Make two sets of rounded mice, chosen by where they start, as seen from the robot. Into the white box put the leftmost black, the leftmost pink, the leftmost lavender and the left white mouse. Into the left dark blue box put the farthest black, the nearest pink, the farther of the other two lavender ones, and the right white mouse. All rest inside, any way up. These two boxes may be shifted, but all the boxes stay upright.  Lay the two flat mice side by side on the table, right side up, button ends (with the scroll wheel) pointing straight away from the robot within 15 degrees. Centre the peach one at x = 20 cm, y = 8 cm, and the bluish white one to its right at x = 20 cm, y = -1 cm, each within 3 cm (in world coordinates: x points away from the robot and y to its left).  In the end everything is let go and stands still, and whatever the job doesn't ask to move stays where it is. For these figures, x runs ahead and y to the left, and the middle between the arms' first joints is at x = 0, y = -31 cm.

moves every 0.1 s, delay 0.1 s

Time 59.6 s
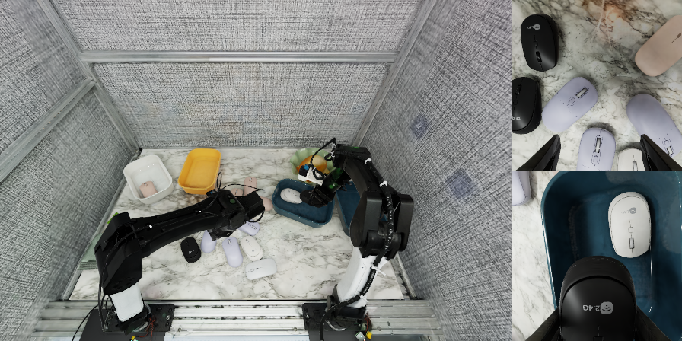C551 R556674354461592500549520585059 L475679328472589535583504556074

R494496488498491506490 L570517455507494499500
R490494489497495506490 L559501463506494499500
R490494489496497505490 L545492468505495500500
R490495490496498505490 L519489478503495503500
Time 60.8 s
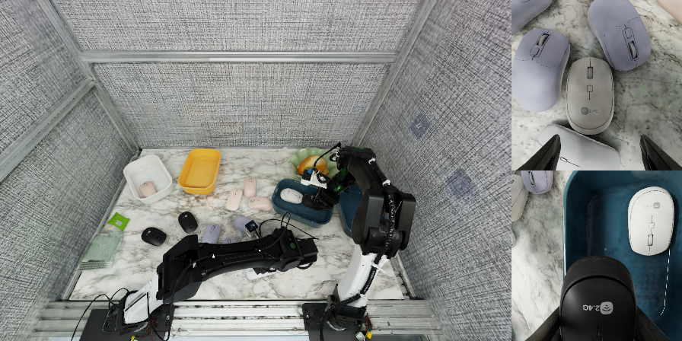C551 R556674350456590494539525588059 L506687310473588540580497561074

L495493498501501503500
L498495499
L500496499
L501497499
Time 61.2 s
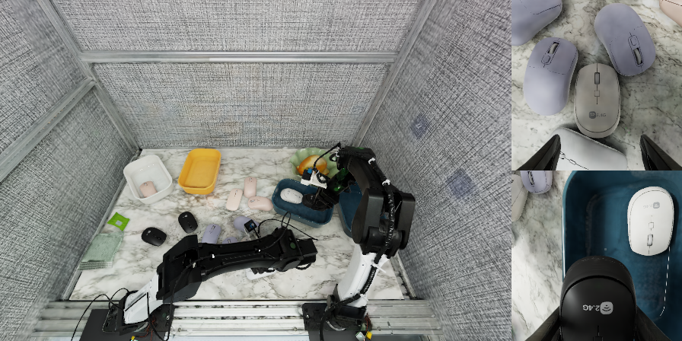C551 R556674350456589494539526588059 L504686310470586540580500560074

L502498499
L502498499
L502498500
L501499500
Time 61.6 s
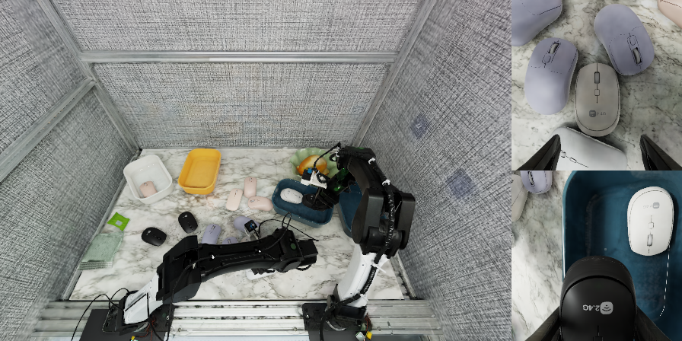C551 R556674350456589494539526588059 L504685309470586541580500560074

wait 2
R501504500 L495505506
R501507499 L491511511500501499500
R502517497 L487524516
R502528494500501499490 L488532520
R502539492 L496528519501501496500
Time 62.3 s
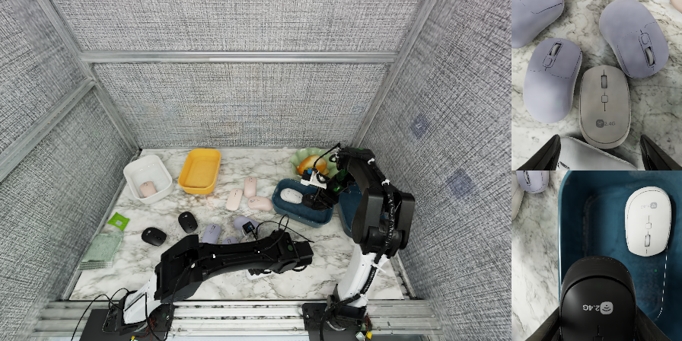C551 R556676350456590494539525589059 L501691310468586540580503559074

R503544495 L503523514501501495500
R504542500 L506512508501501496500
R503541502502501499490 L504508505501501497500
R503533503 L501506504
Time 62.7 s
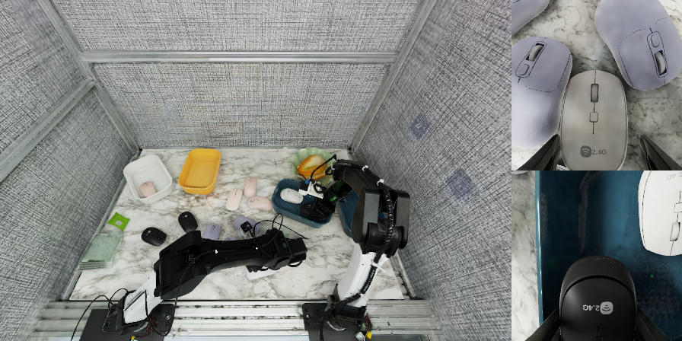C551 R556688348456590493539526588059 L500696313470586541580500559074

R503525502 L499506503
R503515501 L498505503
R502509499 L498505503
R502507496499502500514 L498504502499501500461
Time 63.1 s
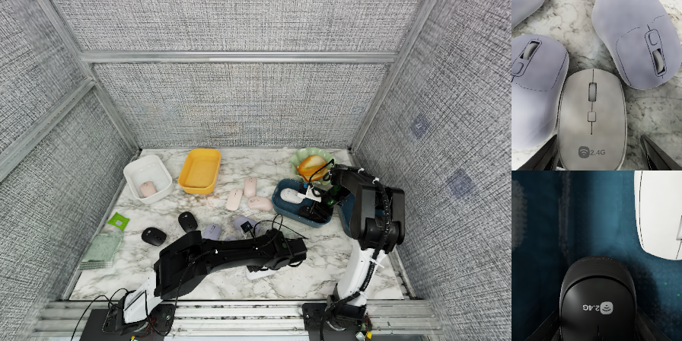C551 R556694349457590495539524589059 L501697314471586541581499559074

R501506494498502500507 L499502502500500500461
R501506493498501500505 L499501502500500500476
R501506493 L499501502500500500476
R501504495 L499501502500500500476
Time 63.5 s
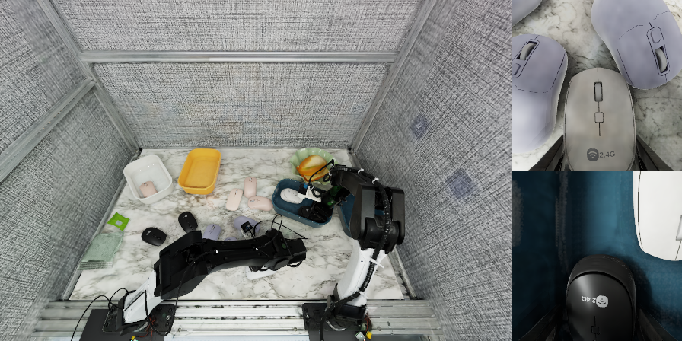C551 R556695349457590495539524589066 L501697314471586541581499558060

R501502497
R502501498
R502500498 L499500500
R501498498 L498499499
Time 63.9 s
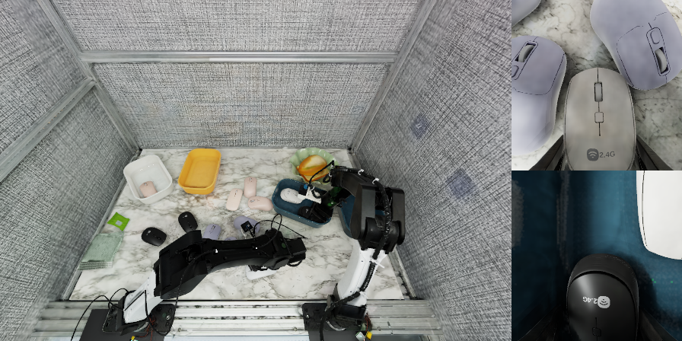C551 R556696349456590495539524589066 L500697314471586541581499558060

R502483498 L498485499
R502468498 L497472499
R502444497 L488448505
R502424499 L481426511
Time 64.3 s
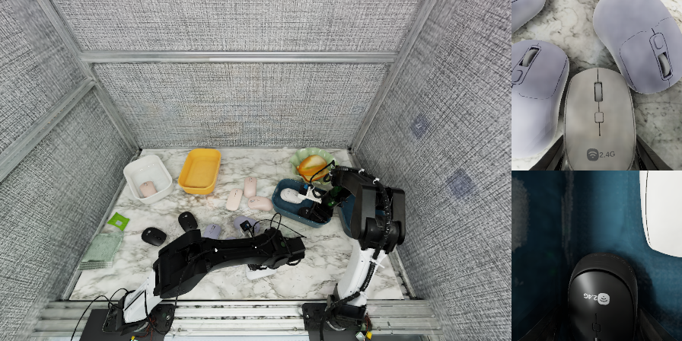C551 R556693348455589493540527588066 L499696315470586541581500559060

R501423493 L463420525
R500433483 L446426534
R500458478497500499500 L430452542
R500476481496500499500 L422476546499503505490
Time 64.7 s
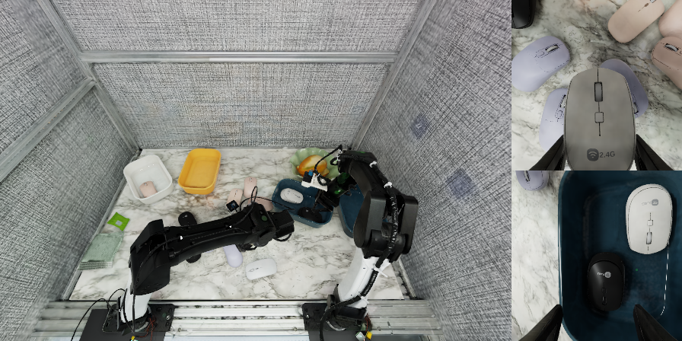C551 R557674348456590497540523589066 L488675325473587541579495561060

R501485489 L425492548500505504490
R501487495 L433495552502506501490
R501488497 L439492556504508498490
R502488499502499498500 L442488560506508496490
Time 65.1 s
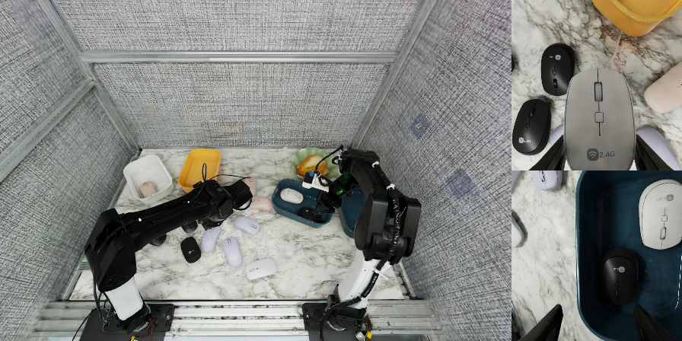C551 R556672345455589493540527587066 L459674340467587536576502565060

R502488499503499498500 L443489561507509495490
R502488500503499498500 L444490561507509494490
R501490501503500499500 L446491561507510493490
R500495501 L447489563508510492490
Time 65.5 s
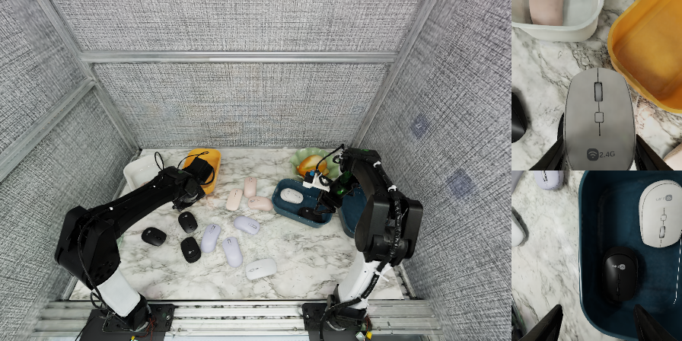C551 R557670345456590494540526588066 L433673357468587538575499566060

L447489565509510492490
L447490569509510492490
L448490574509510493490
L447491574509510493490
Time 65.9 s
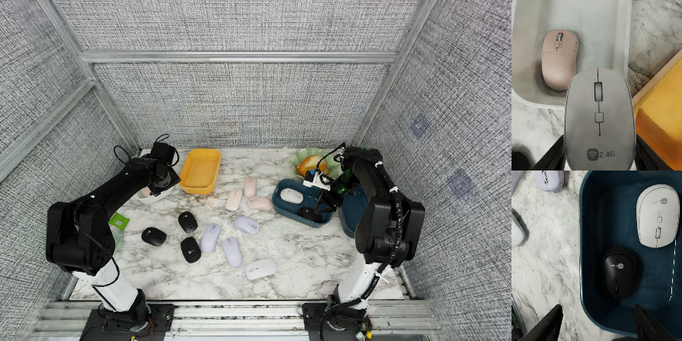C551 R557669345457590495540524588066 L408673374472587540574493567060

L448490572508510494490
L449490569508510495490
L460496558506509496490
L471505546504509497490
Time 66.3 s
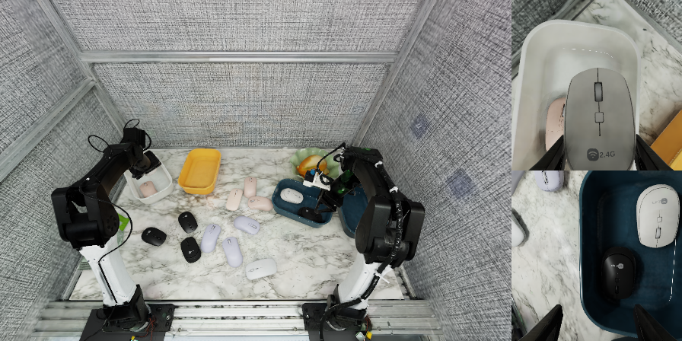C551 R557669345457590495540524588066 L385672394476586545574486565060

L490508530502508497490
L502506521502507497490
L510499515503506498490
L511493515504506498490
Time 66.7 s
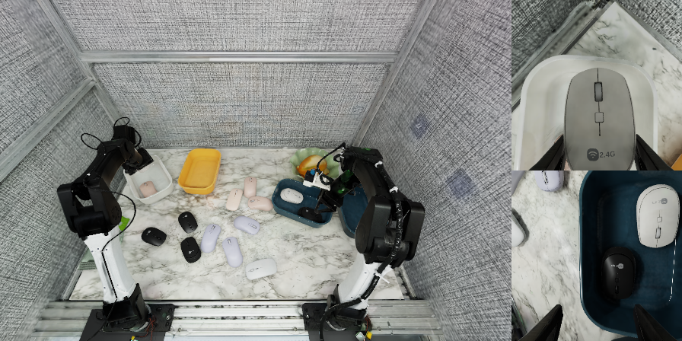C551 R557669345457590495540524588066 L376676400479587545576486564060

L511491515505505498490
L510491515505504498490
L511493515505504498490
L511493515505504498490
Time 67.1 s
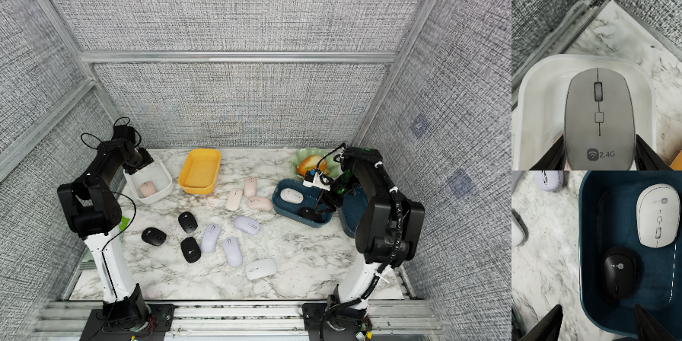C551 R557669345457590495540524588066 L377676400480587545577486562060

L508494513504503499490
L507497510503502499490
L506499507
L504500504
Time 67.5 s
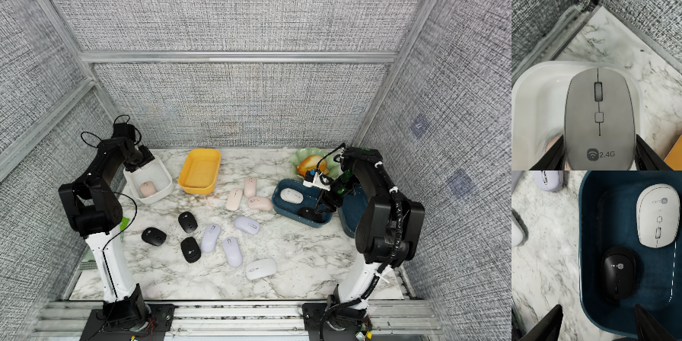C551 R557669345457590495540524588066 L378675402482586548578483560060

L501499503
L499498502
L498498501
hold
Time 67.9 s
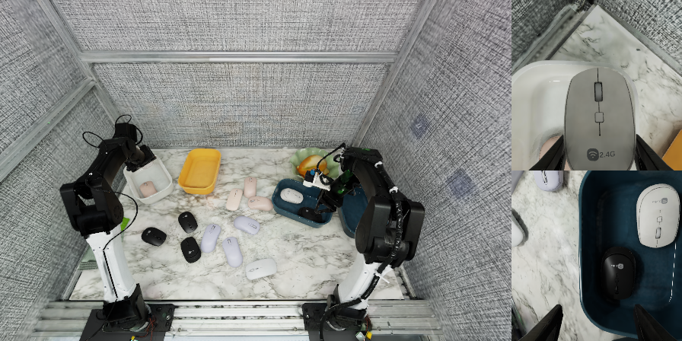C551 R557669345457590495540524588066 L379675403483586549578482559060

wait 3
L499504500
L500507500
L501518500500501500490
L502529500499502500490
L503543498498503500490
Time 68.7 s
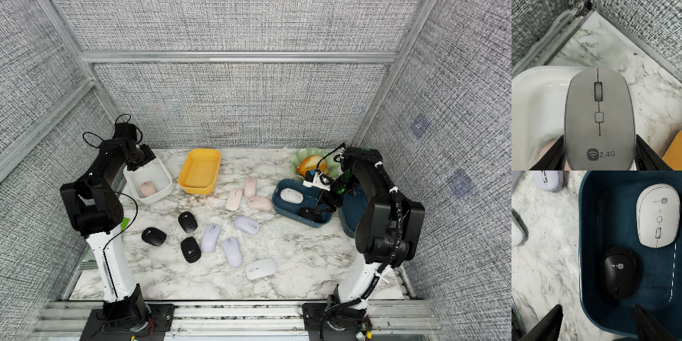C551 R557669345457590495540524588066 L379675404482584550579481559060

L504549500498503500490
L503548501499503500490
L503544502500503500490
L503532501
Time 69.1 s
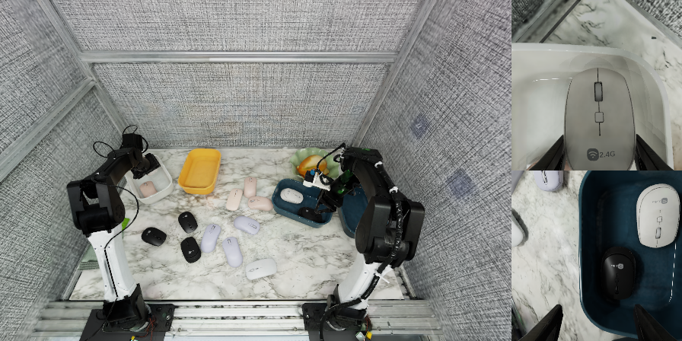C551 R557669345457590495540524588066 L379689404483586548579483559060

L502522501
L502512501
L502508499
L502508497499502500514
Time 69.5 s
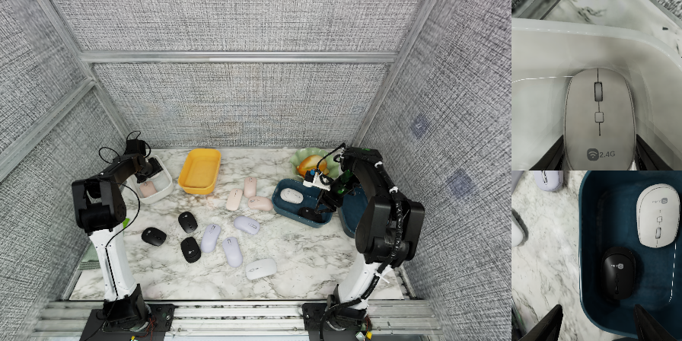C551 R557669345457590495540524588066 L379694405483585550580482558060

L503509496499501500507
L503509495498501500505
L503510494
L503509493497501499500
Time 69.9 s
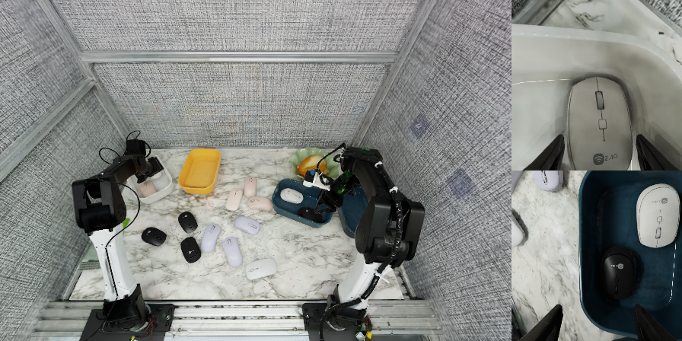C551 R557669345457590495540524588066 L379695406483584552580481557067

L503507495
L502505496
L501500498
L501497498
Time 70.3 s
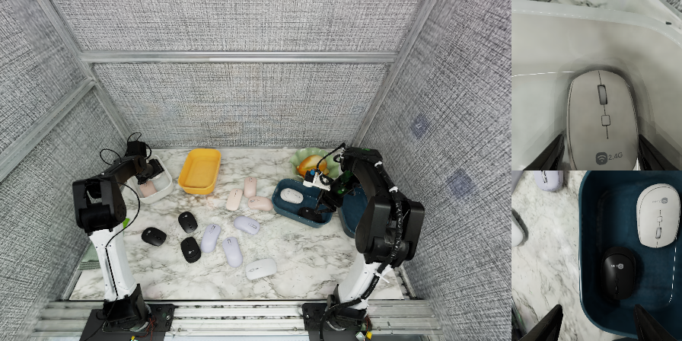C551 R557669345457590495540524588066 L380696404484585550580482557067

L502482497
L503467496
L508443484498498500500
L512420474499495500500
L519407453500490501500
L522404437500485503500
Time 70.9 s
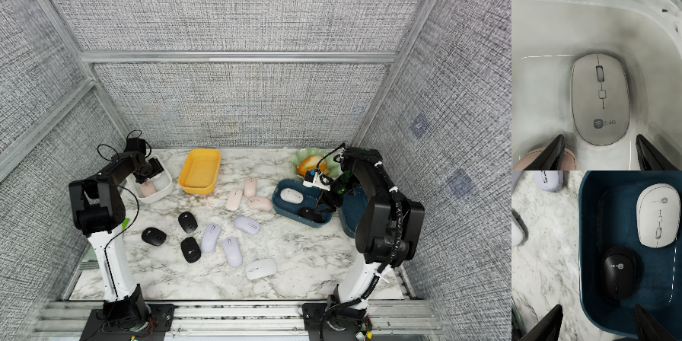C551 R557669345457590495540524588066 L383688399485588545580484558067

L524431416497479504510
L525462405493473504510
L523492399490468504506
L520504400491465506500
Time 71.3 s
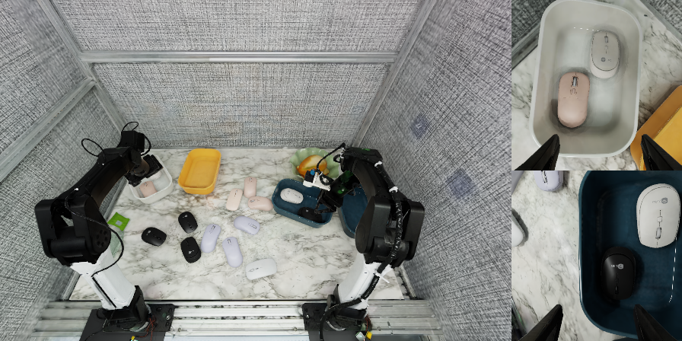C551 R557669345457590495540524588066 L394667377476588541571487569076

L518514401494466507500
L516519402498468509500
L513526411500472508500
L511531421502475508500
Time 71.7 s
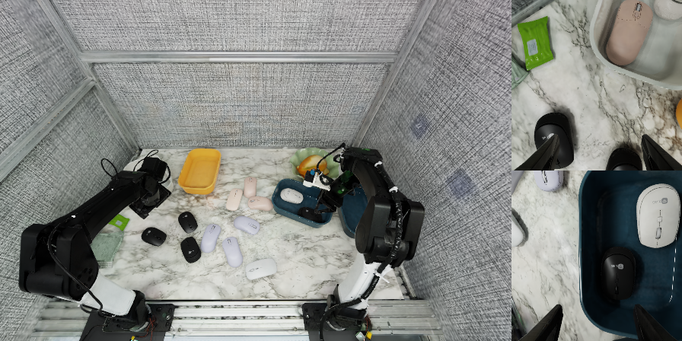C551 R557669345457590495540524588066 L405676346464590524553499585076

L504524443504481507500
L501515460505485505500
L496501483508489504500
L494493495508492503500
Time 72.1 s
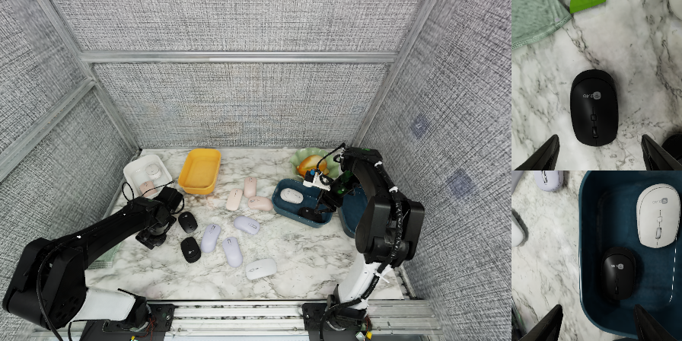C551 R557669345457590495540524588066 L409687327457589516541504591076

L493490499506494503500
L492491498504495504500
L492491497502496504500
L492491496502497504500
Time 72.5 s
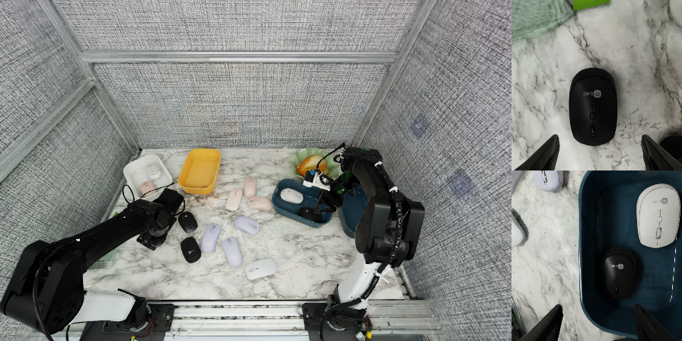C551 R557669345457590495540524588066 L409687327457588518537499593076

L494492496501498503500
L495494496
L497498497
L498500498
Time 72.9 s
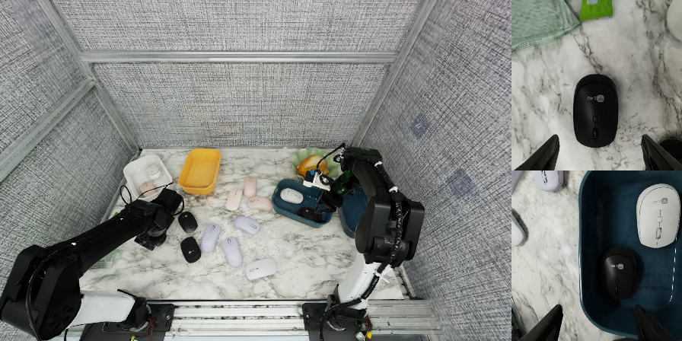C551 R557669345457590495540524588066 L408685327454587519535498593076

hold
hold
hold
hold
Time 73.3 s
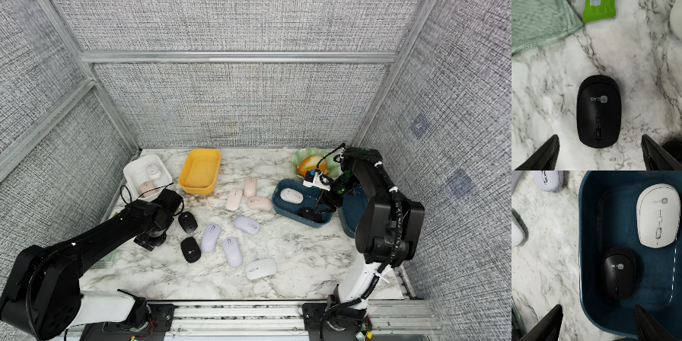C551 R557669345457590495540524588066 L407685326453586519535499594076

R493500499500500499509 L494506503
R486500499501500498509 L486512505500502500500
R466500497502500495505 L482525508
R448497497505500492500 L481536509
R430492497509501487500 L490534510501503500500
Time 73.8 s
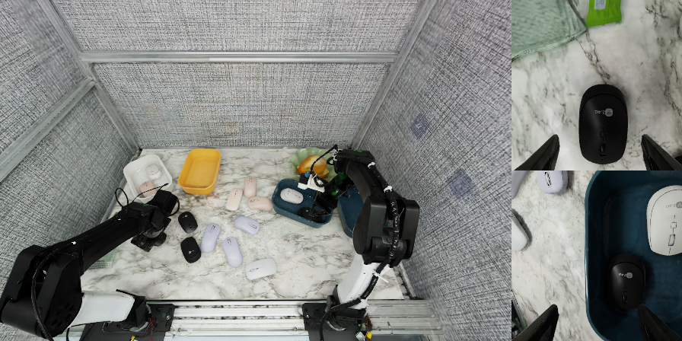C551 R550672343458590491540527588074 L403689326453586517534500594076

R422489500512504484500 L497529511502503499500
R419496503513507482500 L501516510503503498500
R420506505513510481500 L501511505
R424520508513511483500 L501506505
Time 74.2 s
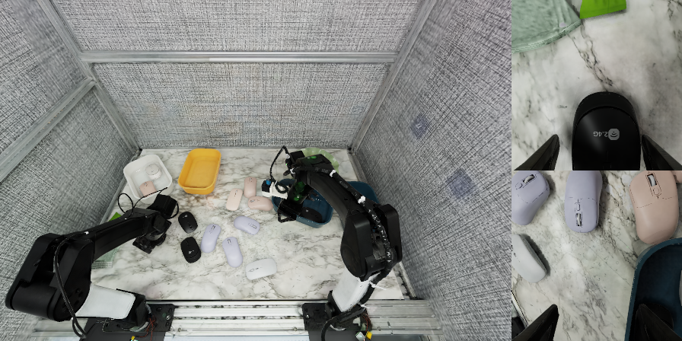C551 R521672337471595493535517592074 L401696328452586518536500593076

R426532513512512485500 L501505503
R439534519512512490500 L501506502
R449528521512511494500 L501506500
R470511524512510498500 L502506500499501499460
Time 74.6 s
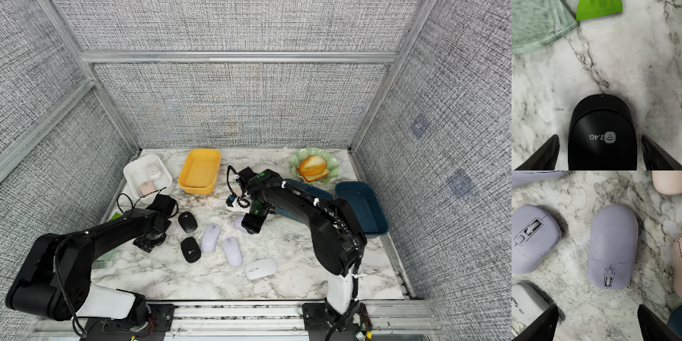C551 R497684333487599496539509592074 L401696329452586519536499593076

R481498524511507500500 L502504499499501499460
R490492522510505501500 L501501500499501499476
R494491519509503501500 L501500499499500499476
R496493516508502501500 L498486506499500499476
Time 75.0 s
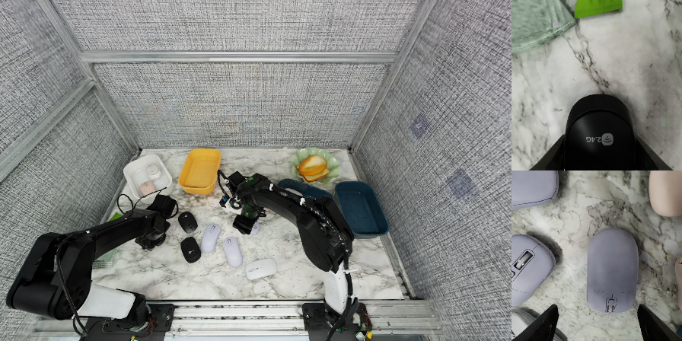C551 R492687335489599500544505590074 L401697329453586519537499593060

R496494515507502501500 L494473513
R496493514507502501500 L485449534
R496494514507501501500 L477431550
R496494512506501501500 L467433564499502501490
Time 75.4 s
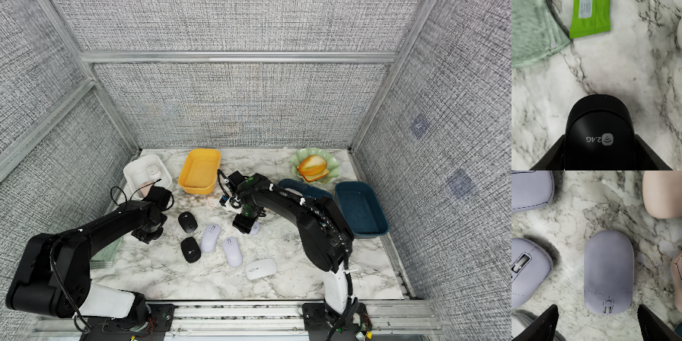C551 R491687336489599502545503589074 L398688335454587519535498594060

R497494509505500501500 L463444569496505502490
R498496506 L461469569491512504490
R499497502 L461485571488519505490
R500498501 L462493573485529508490
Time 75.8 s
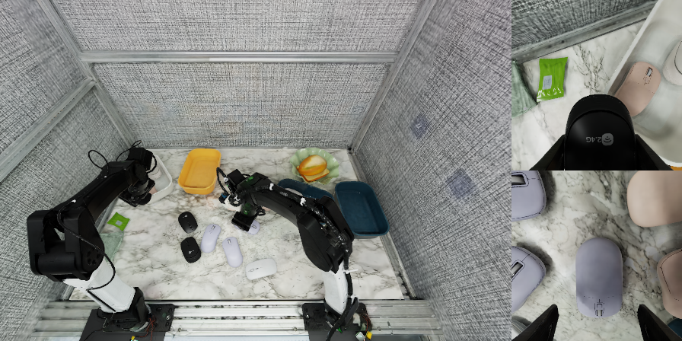C551 R491686338488599507545499589074 L385672361453586521538498593060

R500498500 L461493578484537511490
R500498499 L464492575485538512490
R499498499 L467492570485537512490
R500498499 L476498552488529509490
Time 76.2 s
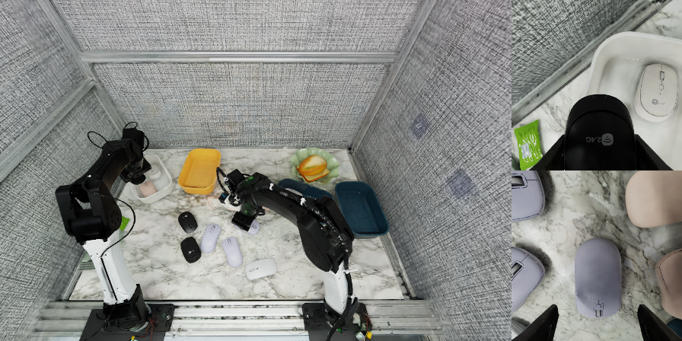C551 R491686339488599507546499589074 L372673387452585524563514576060

L483504536490521507490
L493505514492513504490
L498499506496507502490
L501493501499504501490
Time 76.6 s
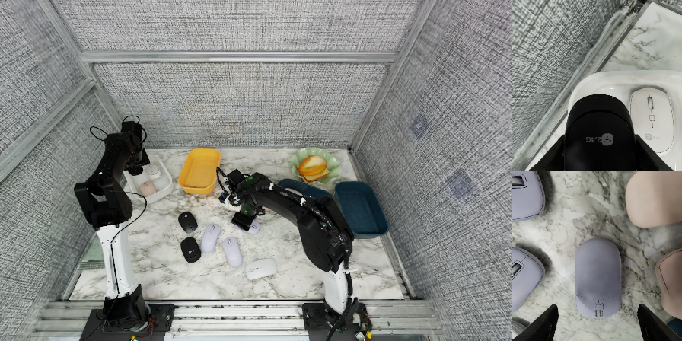C551 R491686339488599507546499589074 L366677398452584525576525560060

L500490503
L500489504503501501490
L499489504503500501490
L499489504503500501490
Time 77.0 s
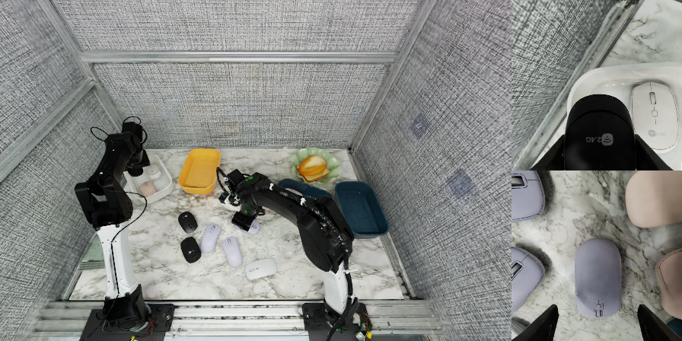C551 R491686339488599507546499589074 L367677397453585524578527557060

L500490504503500501490
L500493503
L500496501
L500496501
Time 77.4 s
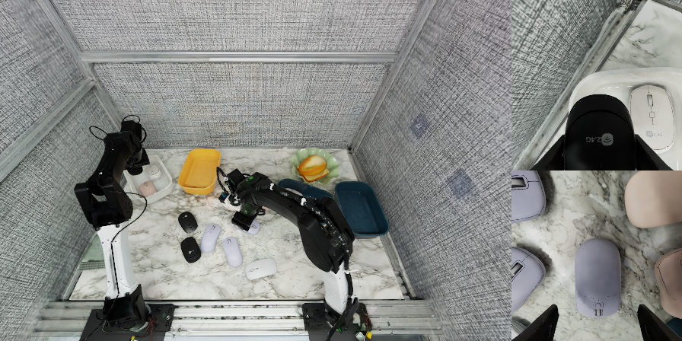C551 R491686339488599508546499589074 L367676398453584526578526558060

L500496501
L500497501
L500497501
L500497501
L500497501
L500497501
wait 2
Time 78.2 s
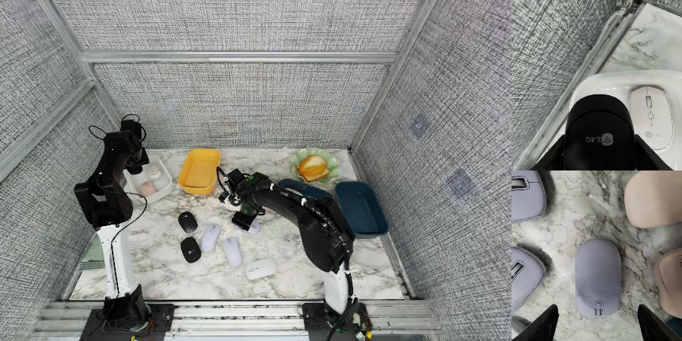C551 R490686339488599508545499589074 L366675399453584527578525558060

hold
R499507501 L499503500
R497512502 L498507500
R495526503 L496517501
R495539504 L494528502
R496543503 L493539502500501500490
R497542503 L492542504
R497530503 L492538505
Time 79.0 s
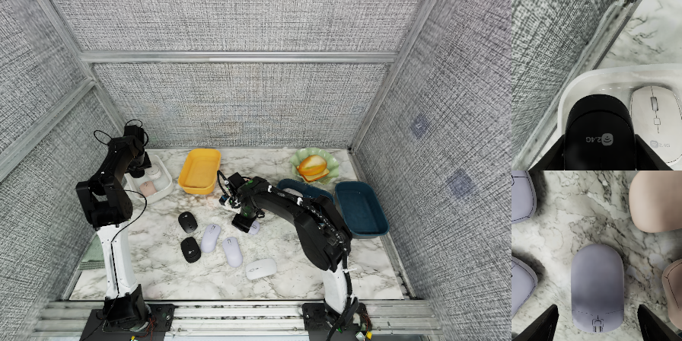C551 R490692339487599508545499589074 L366684398453584525578527557060

R497521503 L494529507504500500490
R498516502 L496520507504500500490
R499516500 L498518504
R500516499 L499515501
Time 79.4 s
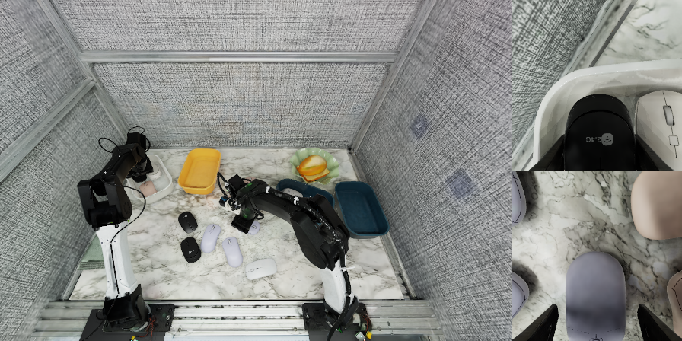C551 R489694340486599509545498589074 L365690399452583527578526557060

R501516499498501498500 L499514500
R501515498498501498462 L499514498499500498514
R501510498498500498462 L499514497498500498507
R500504500499500499479 L500514497498500498505
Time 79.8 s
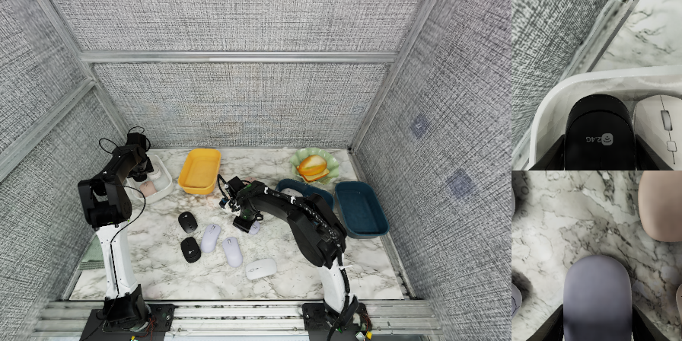C551 R489697340487599508545499589058 L364690401452583529578525558065

R500504500499500499479 L500515496498501498500
R500504500499500499479 L501514496498501498500
R500504500 L501512496498501498500
R500504500 L504511496497501498500
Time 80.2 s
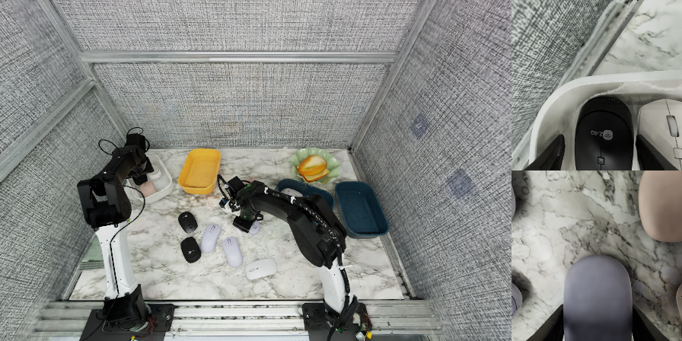C551 R489697340487599508545499589058 L363692401451582530577525558066

R501503500 L505506496497501498500
R501501499 L503501497
R501488499 L504486497
R502474499 L505471497
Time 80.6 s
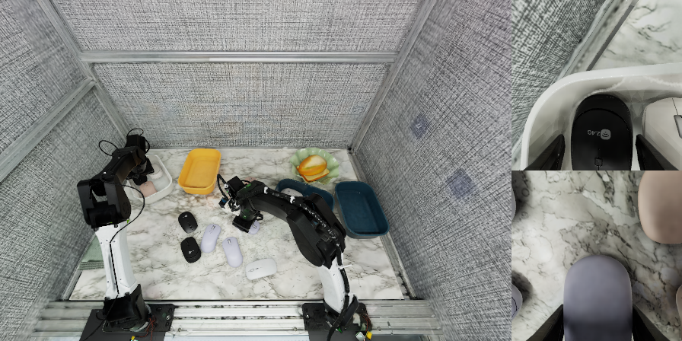C551 R489697340487599508545499589058 L364693400453583529578524558066

R506453500 L510447497
R510432503 L513429497499501500500
R528430511 L531432490497503499500
R545434515503500502490 L550445482494506498500
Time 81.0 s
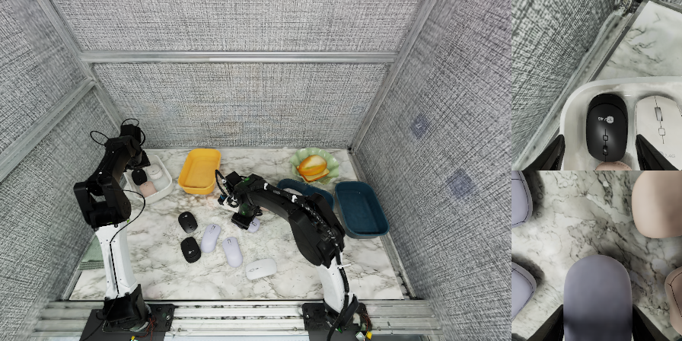C551 R489690340489599505545500589058 L365677401453583530579523557066

R572449522 L574476470489510495507
R584461528502499502490 L588484465489513494507
R585471528498495504490 L593480465492516492500
R583479524493492506490 L593476470495519490500
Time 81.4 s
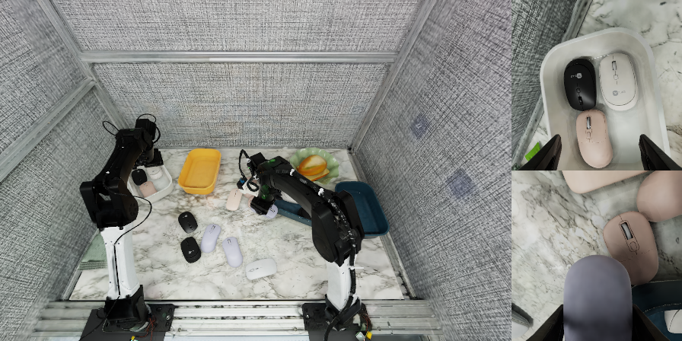C551 R510680351489599505550501587058 L387673393461589524587526543072

R563480516491489508490 L591478472496521489500
R545482512490488510490 L591484470495523488500
R522486500491488508490 L592488469495526487500
R507487491494490506490 L593488469496527487500
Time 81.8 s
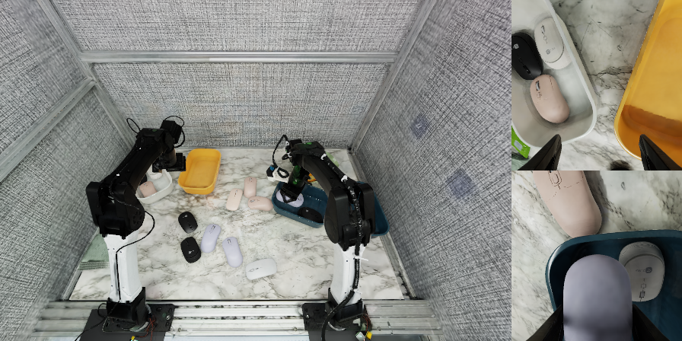C551 R534679361484599497549510587058 L417670384477594525596518520072

R499485487497493504490 L593493470498525487500
R498483490499495504490 L593498471500523488500
R498483493500497503490 L593513473501519490500
R499483494501498503490 L593524477503516490500
